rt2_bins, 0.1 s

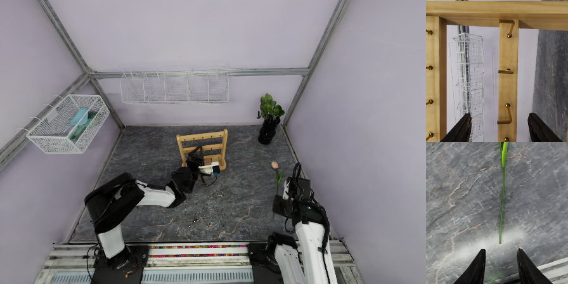R 156 -351 108, 36 -12 -93, -34 -94 -1, 40. L 390 -6 182, 96 -28 2, 2 -2 -100, 59. Camera -51 -60 791, 64 -1 -77, -2 -100 0

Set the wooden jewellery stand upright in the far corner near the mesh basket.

0 128 128 128 128 128 128 145 133 126 128 127 127 128 94
